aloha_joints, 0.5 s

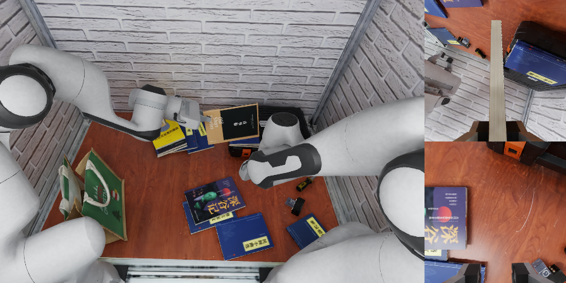R joints 30 -16 -22 -166 -13 151 42, 334 -241 159, 0 0 -100, 39 -92 0, 26. L joints 29 32 -53 -120 -75 133 -22, 528 -33 245, -3 -96 -28, 92 8 -38, 12. Camera -115 -40 891, 63 -1 -78, 1 -100 3
[0.508, 0.563, -0.922, -2.092, -1.317, 2.314, -0.379, 0.16, 0.523, -0.275, -0.390, -2.905, -0.220, 2.634, 0.725, 0.33]

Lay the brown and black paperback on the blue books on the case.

[0.451, 0.615, -0.923, -2.115, -1.636, 2.457, -0.850, 0.00, 0.523, -0.275, -0.390, -2.905, -0.220, 2.634, 0.725, 0.33]
